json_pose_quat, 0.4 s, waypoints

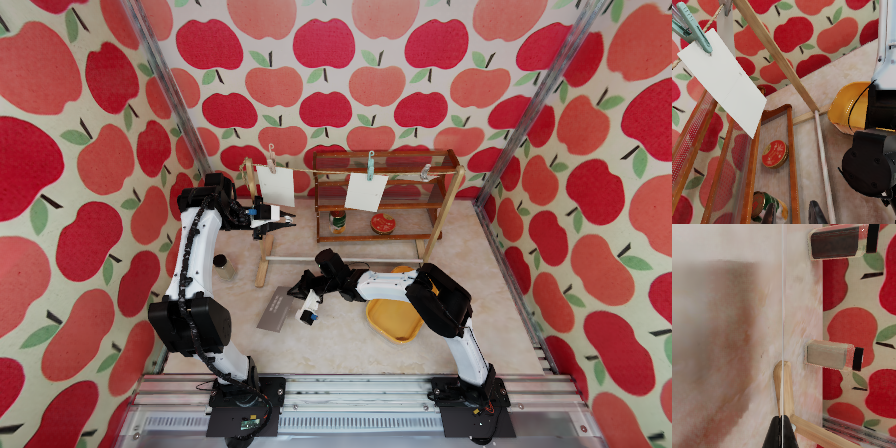R 258 205 80, -2 89 -46, 12 46 88, 1. L 321 180 360, 18 -95 -26, -85 -2 -53, 15. Camera -122 69 882, 64 0 -77, 0 -100 1
{"right": {"position": [0.258, 0.205, 0.080], "rotation": [0.038, -0.045, -0.853, -0.518], "gripper": 0.001}, "left": {"position": [0.321, 0.180, 0.360], "rotation": [0.237, 0.441, -0.660, 0.561], "gripper": 0.015}}

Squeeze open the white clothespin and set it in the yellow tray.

{"right": {"position": [0.263, 0.211, 0.072], "rotation": [0.002, -0.023, -0.853, -0.522], "gripper": 0.000}, "left": {"position": [0.315, 0.180, 0.371], "rotation": [0.248, 0.438, -0.648, 0.572], "gripper": 0.009}}
